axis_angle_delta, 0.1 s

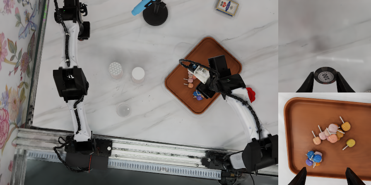R 317 -145 98, 12 19 -97, 85 -53 0, 66. L 468 392 55, 0 0 -100, 12 -99 0, 38. Camera 131 116 1333, 9 0 -100, 11 -99 1

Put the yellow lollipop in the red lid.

right position: 1.3 0.5 0.0; rotation: -0.90 0.42 -0.15 3.1; gripper: 6.6
left rotation: -0.20 0.98 -0.09 0.1; gripper: 3.1
